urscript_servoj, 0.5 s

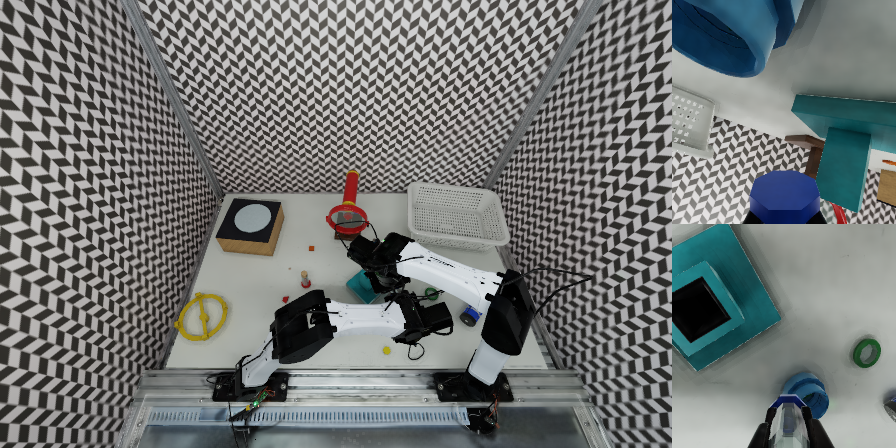R joints 51 102 87 -77 20 36, 248 -91 134, 24 -24 -94, 23 -93 29, 22. L joints -77 122 92 -44 -50 88, 230 -108 96, 78 -1 -63, -24 92 -31, 22. Camera -118 68 881, 62 0 -79, 0 -100 0
servoj([0.8857, 1.7774, 1.5213, -1.3389, 0.3490, 0.6234]) # right
rq_move(196) # right
servoj([-1.3404, 2.1273, 1.6116, -0.7674, -0.8804, 1.5426]) # left
rq_move(196) # left

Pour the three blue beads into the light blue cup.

servoj([0.8935, 1.7748, 1.5466, -1.3791, 0.3465, 0.6320]) # right
rq_move(142) # right
servoj([-1.3404, 2.1273, 1.6187, -0.7693, -0.8799, 1.5409]) # left
rq_move(255) # left
